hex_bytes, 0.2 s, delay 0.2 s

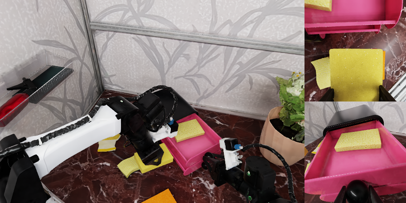R 200 611 392, -49 31 81, 87 20 45, 30. L 4 572 378, 33 94 9, 45 -7 -89, 55. Camera 760, 0 66 75, 100 0 0

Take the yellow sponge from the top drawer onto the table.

800800800800800800FFF72F8158CF7FA7E47F578A
